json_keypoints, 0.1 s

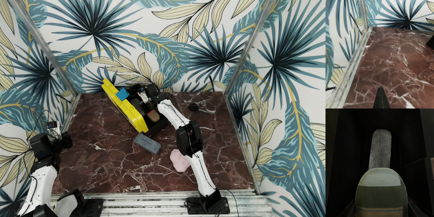R 525 11 124, 45 38 -81, 64 -77 -1, 57. L 312 411 181, 86 14 -48, 17 -99 0, 0. Camera -86 -82 925, 60 -1 -80, -1 -100 0
{"right": {"points": [471.2, -34.4, 220.9, 501.0, 41.1, 124.5, 550.0, -18.1, 123.9]}, "left": {"points": [208.1, 393.7, 238.5, 313.4, 401.2, 180.7, 310.1, 420.9, 180.6]}}

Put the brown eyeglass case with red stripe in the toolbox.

{"right": {"points": [468.9, -36.4, 180.7, 495.9, 30.8, 79.4, 538.7, -20.1, 78.9]}, "left": {"points": [208.1, 393.8, 238.5, 313.5, 401.4, 180.8, 310.1, 421.1, 180.7]}}
